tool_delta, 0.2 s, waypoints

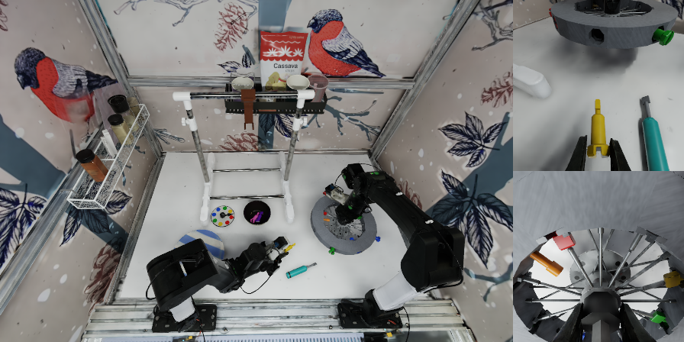R 341 763 395, -1 100 2, 80 0 61, 32. L 113 826 294, 79 40 46, 49 1 -87, 18. Camera 894, 1 77 63, 100 -1 0

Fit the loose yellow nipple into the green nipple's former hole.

R500500500500500500468 L532488517483496512482
